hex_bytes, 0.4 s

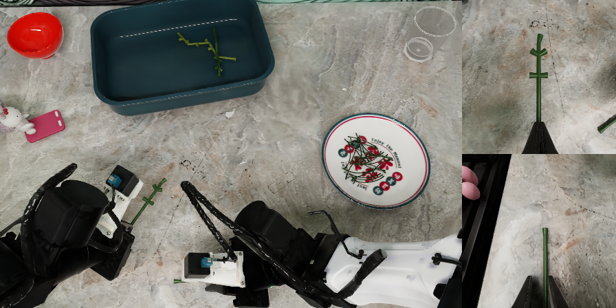R -38 702 121, -71 70 -6, -7 1 100, 18. L -177 643 192, 28 84 47, 86 0 -51, 4. Camera 716, -1 89 45, 100 1 0

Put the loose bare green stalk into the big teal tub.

80080080080D8007FDFFF8017FB7FF800800800FFF
